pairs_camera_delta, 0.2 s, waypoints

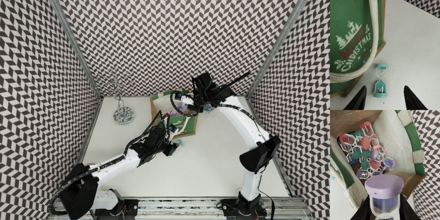R 126 -30 806, -33 13 93, 17 -97 19, 35. L 43 168 819, 61 -2 79, 68 51 -52, 56. Camera 883, -1 -63 -77

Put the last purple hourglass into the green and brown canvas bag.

R: position x=-38 y=-31 z=+9 rotation rx=+14.1 ry=+0.1 rz=-20.3 grip=-17 | L: position x=-1 y=+40 z=+60 rotation rx=+5.2 ry=+0.2 rz=+0.9 grip=+1
